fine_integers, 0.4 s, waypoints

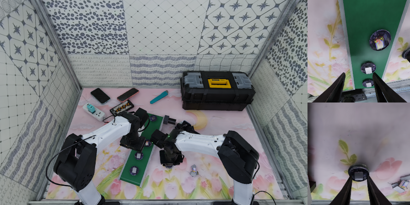R 204 -25 26, -1 -1 -100, 7 -100 1, 31. L 257 151 86, -1 0 -100, -35 -94 0, 59. Camera -111 59 887, 64 0 -77, 0 -100 0
20398,-2475,2645,31303,1025,-86,3052,25679,15150,8571,-30924,5507,110,5894

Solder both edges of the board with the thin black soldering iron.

21362,-3109,6768,31323,1265,13,3128,25675,15151,8547,-30922,5513,112,5790
